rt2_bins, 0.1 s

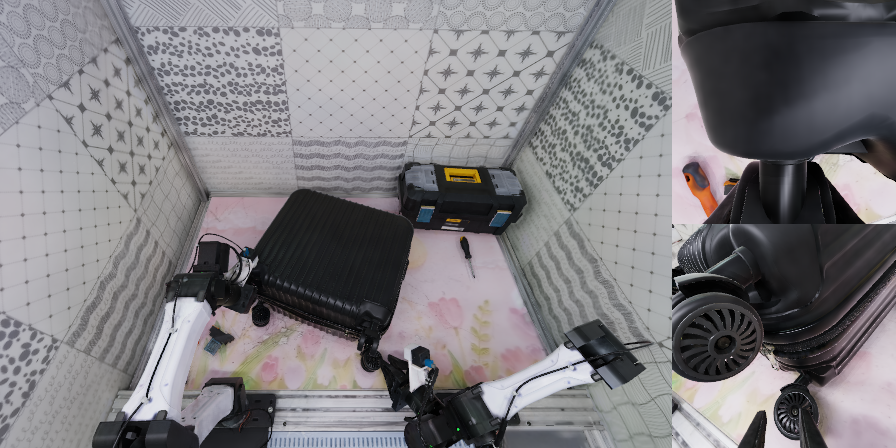R 82 -75 115, 78 53 -32, 43 -84 -33, 22. L 238 288 160, 37 -13 -92, -36 -93 -2, 45. Camera -106 62 887, 62 -1 -78, -1 -100 1

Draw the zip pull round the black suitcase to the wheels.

0 132 133 127 129 126 123 198 128 128 128 129 128 128 255
